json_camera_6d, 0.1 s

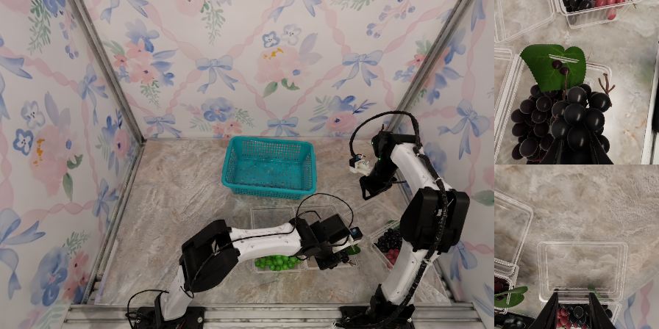R 430 106 900, 2 67 74, 88 -36 30, 29. L 266 282 807, 54 43 72, 26 74 -63, 23. Camera 888, 0 -63 -78
{"right": {"position": [0.430, 0.106, 0.900], "rotation": [-0.471, -0.649, 0.598, 0.882, -0.361, 0.303], "gripper": 0.029}, "left": {"position": [0.266, 0.282, 0.807], "rotation": [0.801, -0.524, -0.288, 0.255, 0.735, -0.628], "gripper": 0.023}}

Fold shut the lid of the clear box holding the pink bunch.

{"right": {"position": [0.430, 0.106, 0.900], "rotation": [-0.471, -0.649, 0.598, 0.882, -0.361, 0.304], "gripper": 0.030}, "left": {"position": [0.268, 0.297, 0.839], "rotation": [0.789, -0.547, -0.279, 0.297, 0.738, -0.606], "gripper": 0.000}}
